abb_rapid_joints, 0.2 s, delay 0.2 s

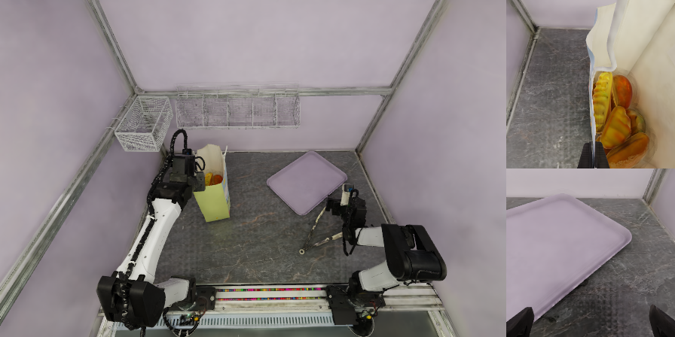R joints -3 87 19 44 4 -1, 375 -336 84, 90 -12 -41, -11 -99 5, 97. L joints -8 72 71 -42 -12 -8, 360 288 268, 72 10 -69, 9 -99 -5, 3. Camera -114 68 900, 64 -1 -77, -2 -100 0
T_ROB_R: MoveAbsJ [-3.1,87.4,19.3,43.9,4.3,-1.4], vmax, fine, tool0;
T_ROB_R: g_MoveTo 96.6;
T_ROB_L: MoveAbsJ [-7.9,72.1,71.0,-42.5,-11.6,-7.5], vmax, fine, tool0;
T_ROB_L: g_MoveTo 2.6;

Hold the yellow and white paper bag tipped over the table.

T_ROB_L: MoveAbsJ [-17.9,71.0,75.6,-46.9,-19.3,4.9], vmax, fine, tool0;
T_ROB_L: g_MoveTo 0.0;
